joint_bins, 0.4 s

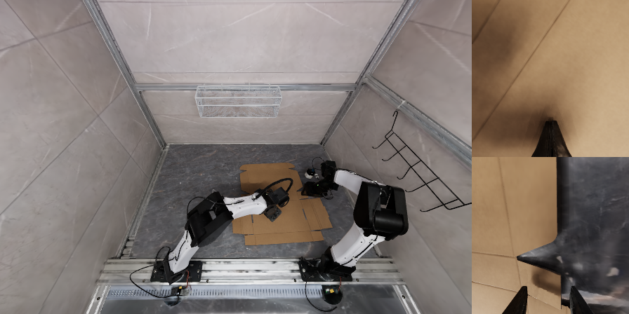R joints -11 105 64 -44 -16 -12, 340 -327 25, 14 26 -96, 3 -97 -26, 42. L joints -61 124 88 -34 -3 -8, 246 -116 16, 21 -27 -94, -79 -62 1, 0. Camera -51 66 801, 65 -1 -76, 0 -100 0

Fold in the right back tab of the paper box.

136 124 126 128 129 136 116 128 128 127 129 128 128 0
